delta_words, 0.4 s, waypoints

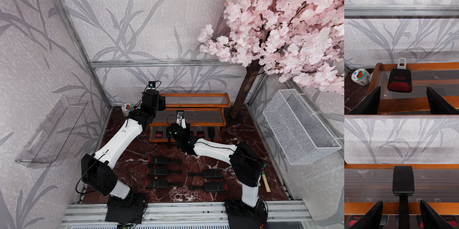R 39 719 521, 1 34 94, 100 0 -1, 62. L -96 568 578, 5 40 92, 100 -1 -5, 70. Camera 905, -1 77 63, 100 1 0

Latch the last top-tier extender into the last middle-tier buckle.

R right 4 down 14 away 33 tipaway 0 open 1 L down 31 away 34 tipnear 1 tipleft 1 open 1
